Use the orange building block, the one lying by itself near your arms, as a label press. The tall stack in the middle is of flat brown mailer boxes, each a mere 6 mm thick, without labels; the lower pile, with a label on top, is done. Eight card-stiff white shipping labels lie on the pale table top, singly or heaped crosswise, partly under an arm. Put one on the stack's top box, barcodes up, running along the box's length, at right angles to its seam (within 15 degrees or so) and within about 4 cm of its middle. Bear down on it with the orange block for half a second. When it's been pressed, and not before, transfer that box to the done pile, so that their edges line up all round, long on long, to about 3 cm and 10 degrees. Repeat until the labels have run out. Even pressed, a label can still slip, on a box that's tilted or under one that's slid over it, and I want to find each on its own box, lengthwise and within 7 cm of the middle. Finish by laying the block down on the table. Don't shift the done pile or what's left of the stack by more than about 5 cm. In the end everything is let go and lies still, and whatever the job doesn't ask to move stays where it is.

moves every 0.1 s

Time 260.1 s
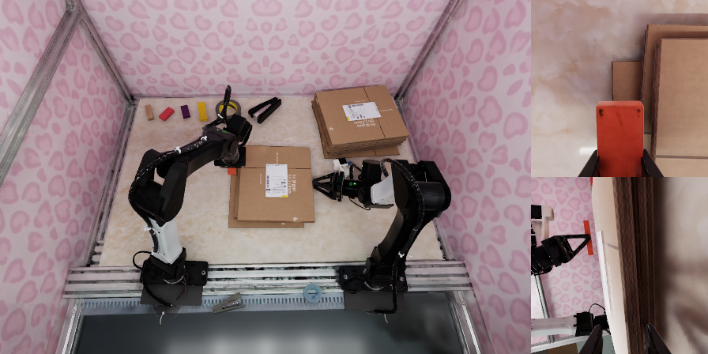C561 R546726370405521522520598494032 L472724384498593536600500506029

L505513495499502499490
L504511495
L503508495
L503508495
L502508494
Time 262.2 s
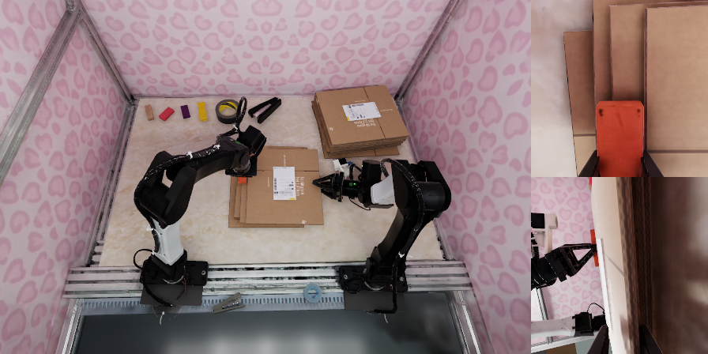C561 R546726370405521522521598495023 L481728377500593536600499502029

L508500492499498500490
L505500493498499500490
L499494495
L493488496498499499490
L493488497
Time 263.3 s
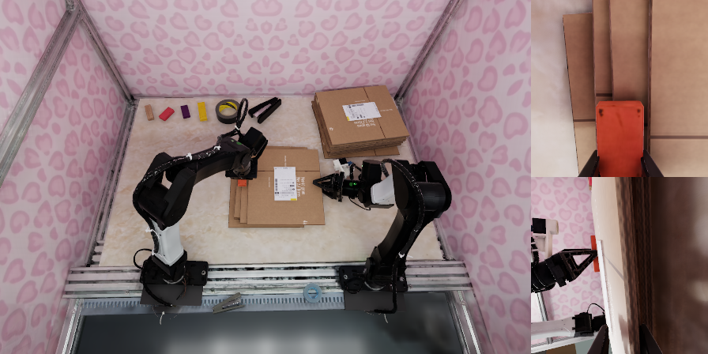C561 R546726370405522522521598495023 L481727374499594534600500503029

L499490504502499498490
L500494504
L500497503
L501499502
hold
hold
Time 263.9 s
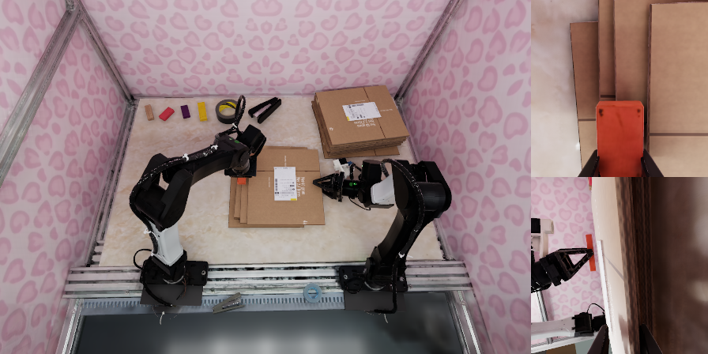C561 R546726370405522522521598495023 L481725375500594535600499504029

R500500500500500501478 L494495500501502500490
R500500501500500501478 L487490499500504501490
R500501500499500500490 L463487494501505500490
R501509499494502499492 L442490486501505501490
R501511499493503498493 L435498479500502502490
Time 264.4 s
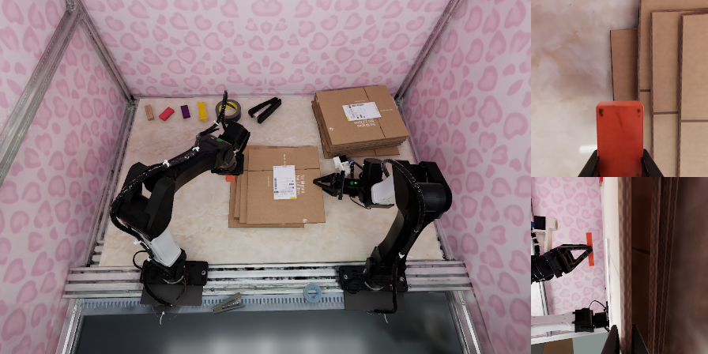C561 R545723370404518521519598501009 L468719374501593538600498503029

R501510498493503499493 L443504480500501502490
R500505499493502500493 L470508487499501501490
R500500499493502501493 L487510492
R500484501495502504493 L500509496
R500469502497502507493 L501510497
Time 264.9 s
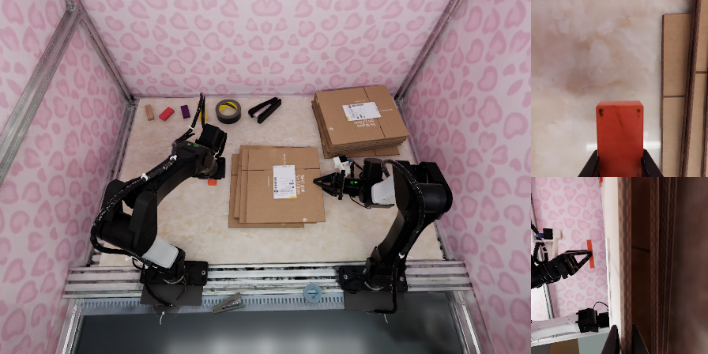C561 R545722370404517521516599497008 L457718370500593538600498504029

R500452502501501511493 L500510497
R500441502505500514494 L500509497
R500442500508500514495 L500508497
R499441498511498513495 L500505499
R499451496513496510495 L501503500
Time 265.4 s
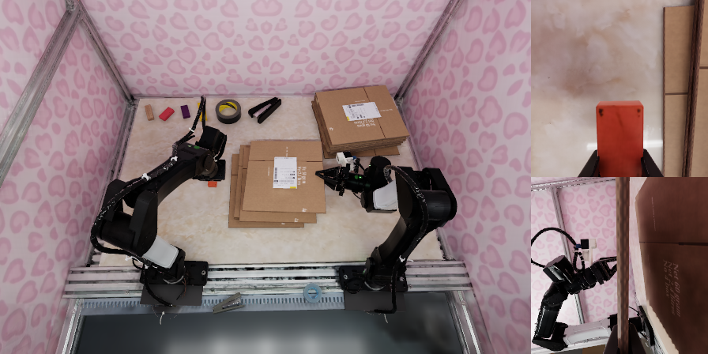C561 R545709371404505527502599489006 L457720370501593537600498503029

R500463496513495506495 L501502500
R500473493513494503495 L500502500
R500481492512494502495 L500502499
R499483492512494501495 L500502499
R499485492511495500495 L500502499
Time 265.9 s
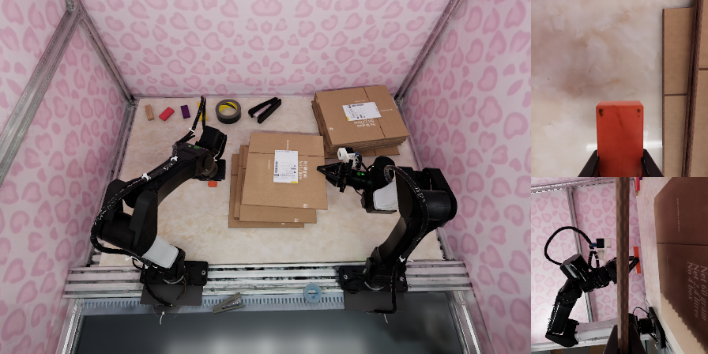C561 R545704372404500527498600491006 L457720370501593538600498503029

R499488492511495500495 L500502499
R499488492510495500495
R500488494510495500495
R500491496509497499495
R500493498506498499495
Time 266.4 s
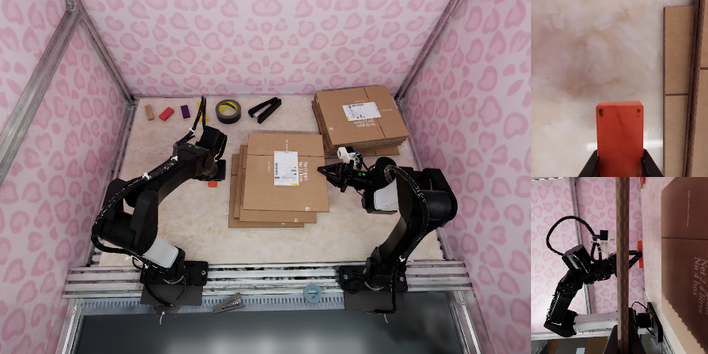C561 R545702370403499523498600497006 L457720370501593537600498503029

R500495500505499499495
R500495501504500500495
R500497502
R500498502
hold
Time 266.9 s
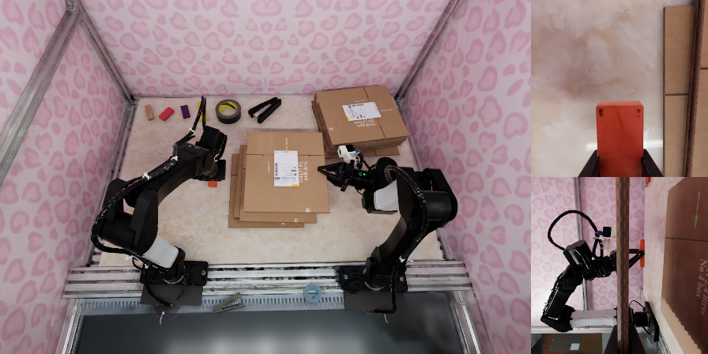C561 R544701370403498522498600502006 L457720370501593537600498503029

R500501502
R500501502
R500502502
R500501502
hold
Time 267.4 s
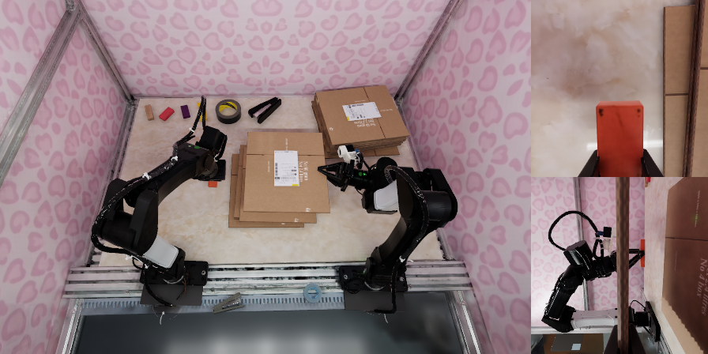C561 R544700370403498522498600501006 L457720370501593537600498503029

hold
hold
R505501507499505500495 L495500499500502500490
R509500514499510500495 L490500497500506500490
R520500525499519500495 L476502496501509500490
R530499533499526500495 L463500497503510499490
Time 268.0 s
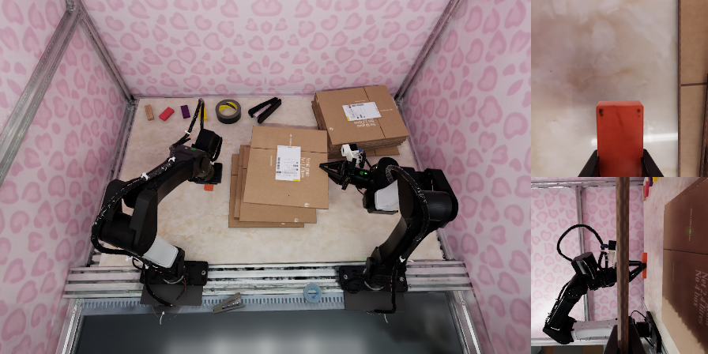C561 R546701373404498529498600501006 L454723368501594534600499500029

R541498540499533500495 L454501498506509498490
R547497543499537500495 L452503500508509498490
R550496543499539500495 L461509502508507499490
R551495542500540499495 L471512505508505499490
R553494540500540499495 L486513509508504499490
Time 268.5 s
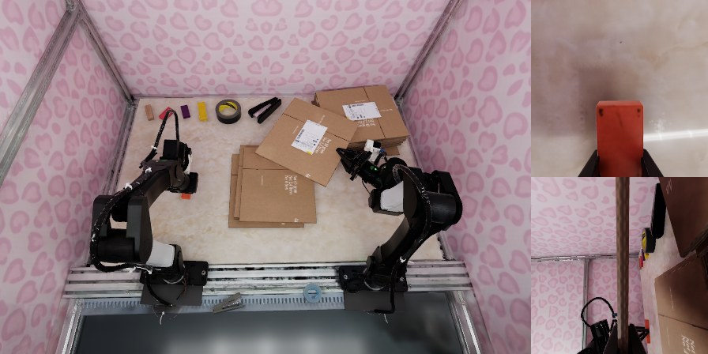C561 R565701390428500570499600500006 L433730362502594534600499498029

R555494539500541499495 L494513511507502499490
R558493538501541499495 L499512511506501499490
R560491538502541499495 L500512509504501499490
R559491536502541499495 L500508507503501499490
R558495534501541499495 L500505506503501499490
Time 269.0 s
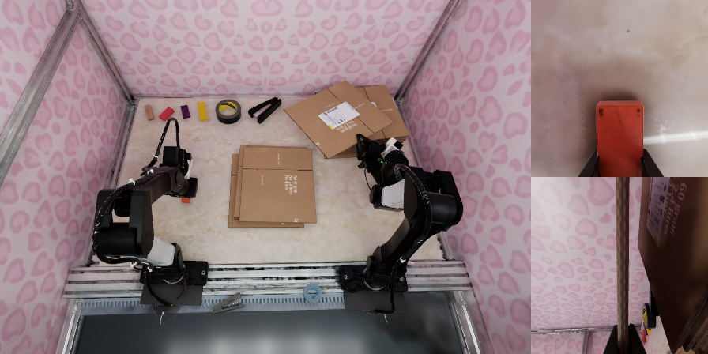C561 R583700402465500594500600500006 L432736362502594535600499497029

R554500531500538499495 L500501505503500499490
R547503528500534500495 L500501504
R535503523500526500495 L500501502501500499517
R525503518501519500495 L500501502501500499517
R513507511500511500495 L500501502501500499523
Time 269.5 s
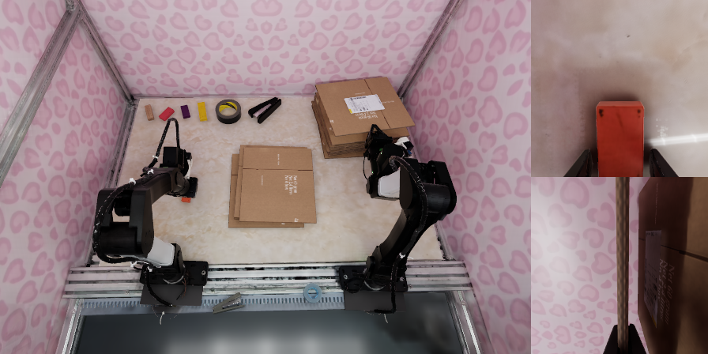C561 R599701413504501600501600499006 L432737363502593536600499497046

R504512507499505500495 L500501502501500499511
R499516504498501500495 L500502498499500499506
R498516503 L500503494497500499500
R497516503497499500514 L500495487494500499500
R497518502495499500505 L500486480491500499500
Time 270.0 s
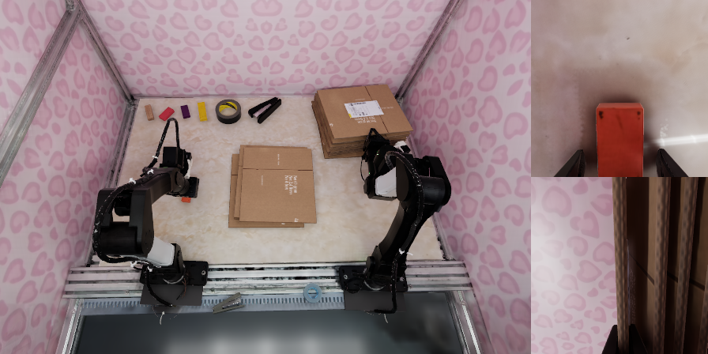C561 R600708414507505600501600495007 L432737363503593536600498497054

R497513499490499501521 L500461483492500499500
R497510496485499501514 L500436490495500500500
R496509495484499501510 L499429506503500500500
R496508494484499501500 L499439510506500500500
R496519492477499502500 L499467503503500500500
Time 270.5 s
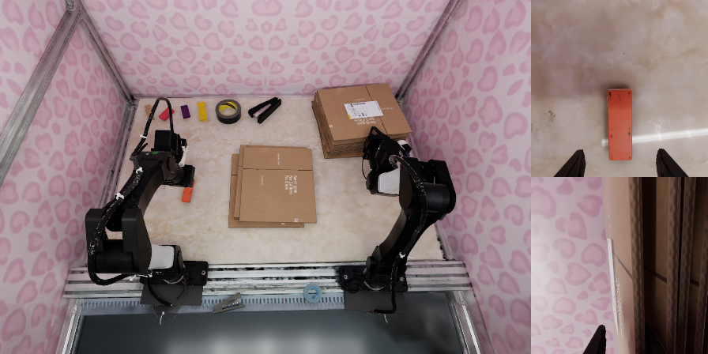C561 R600709414507516599500599484028 L432718363503593536600498497054

R495526489471499503500 L499484501501500500500
R495520488469499503500 L499489501
R495520486467499503500 L499488503
R495517484469499503500 L499488504503500500500
R494512483471499503500 L500488505503500500500
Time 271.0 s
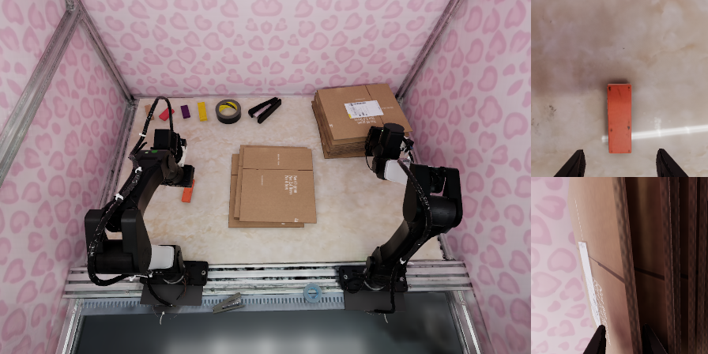C561 R601710413506544589497590456028 L432717362503594534600498497054

R493508477475499503500 L499488505504500500500
R492504472479499502500 L499488505504500500500
R492500464482499502500 L499489505503500500500
R491497460485499502500 L500491504
R492485457489499501500 L500495502
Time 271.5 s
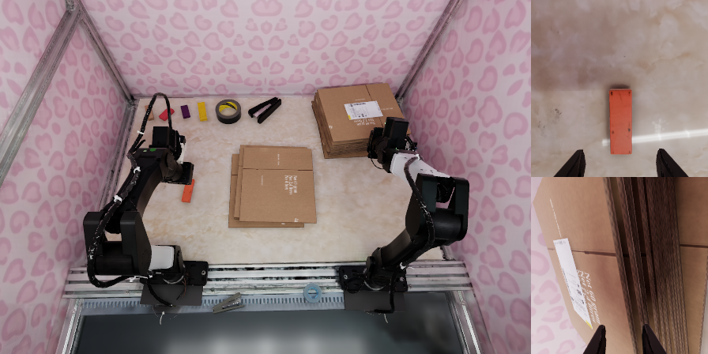C561 R600707404506561579495579439028 L432714364503593537600498497054

R491477454492499501500
R492477460496498500500
R492481467498498500500
R493496478496498500500
R494507485495498501500
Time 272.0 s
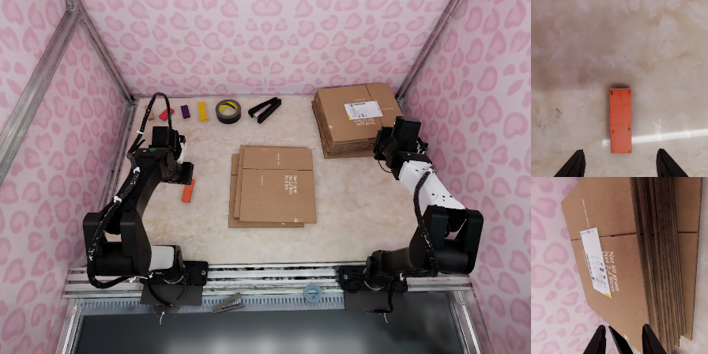C561 R599695396506559581495581442028 L432714364503593537600498497054

R494513488494498501500
R495512490495498500500
R495511491495498500500
R495510491496498500500
R495508492496499500500
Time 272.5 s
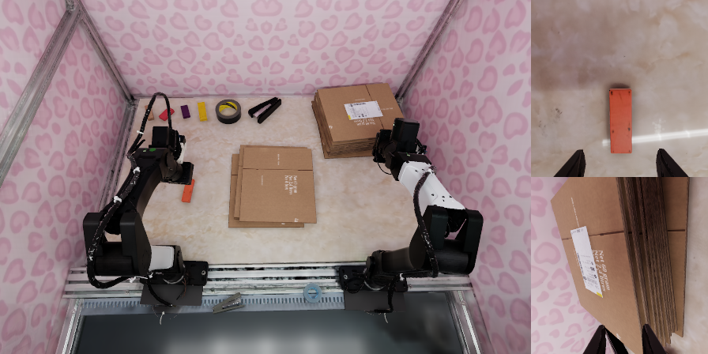C561 R598697394505562578495579438028 L432714364503593537600498497054

R497504495
R499499498
R501497499
R501497500
R501498501
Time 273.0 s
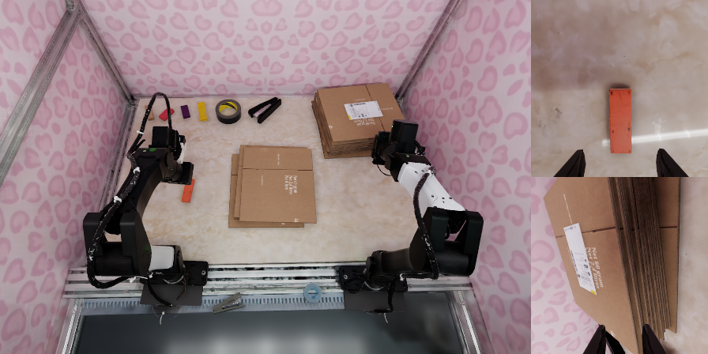C561 R597698393504563578495578437028 L432714364503593537600498497054

hold
hold
hold
hold
hold
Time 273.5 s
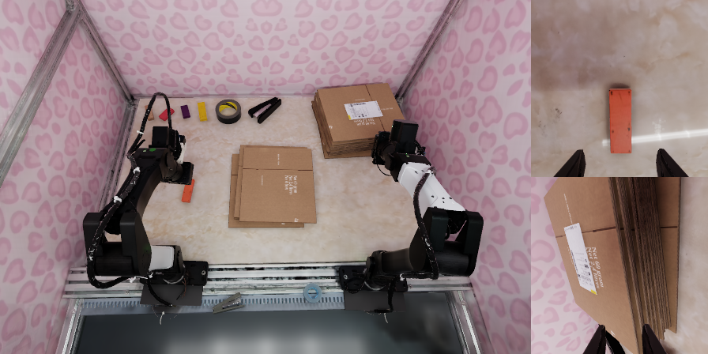C561 R597698393504563578496578437028 L432714364503593537600498497054

hold
hold
hold
hold
hold
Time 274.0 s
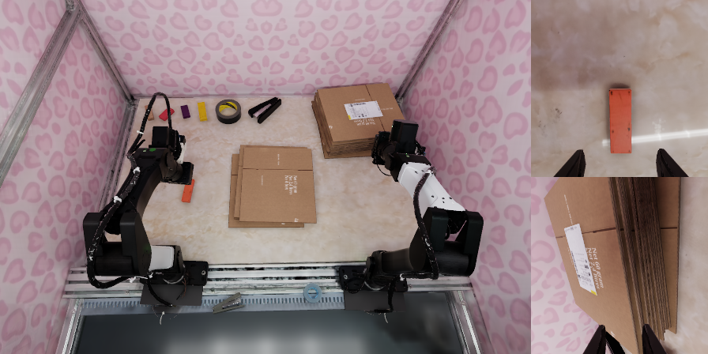C561 R597698392505563578496578437028 L432714364503593537600498497054

hold
hold
hold
hold
hold
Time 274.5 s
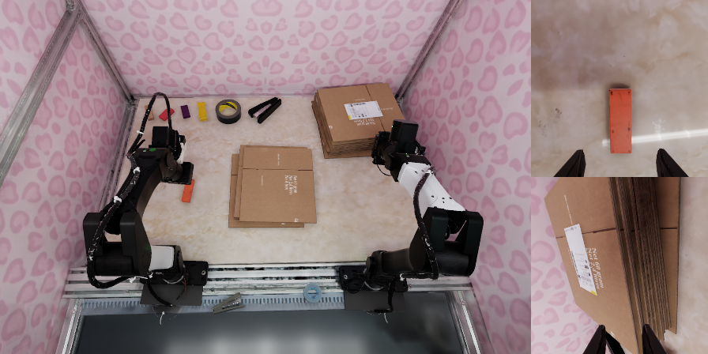C561 R597698392505563578496578437028 L432714364503593537600498497054

done
